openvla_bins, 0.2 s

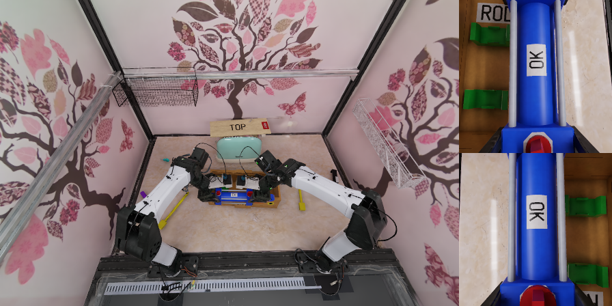R 90 180 792, -51 55 66, 2 -76 65, 54. L -51 177 792, 53 56 63, -1 75 -66, 54. Camera 888, -1 -64 -77

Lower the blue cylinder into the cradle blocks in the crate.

132 114 139 128 130 130 116 133 113 140 128 129 130 116
